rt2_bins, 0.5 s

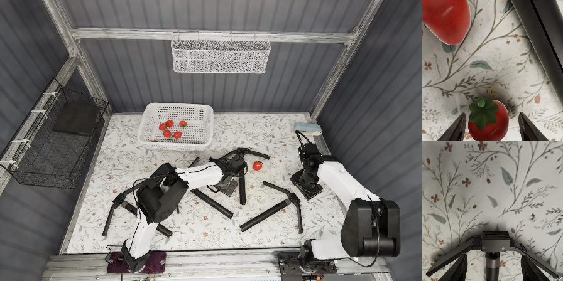R 253 -330 85, 7 -15 -99, -88 -48 1, 58. L 296 -13 23, 25 -9 -96, -53 -84 -6, 58. Camera -122 60 912, 60 -2 -80, 0 -100 2

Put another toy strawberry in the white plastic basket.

0 128 128 128 128 128 128 95 128 128 128 128 128 128 93
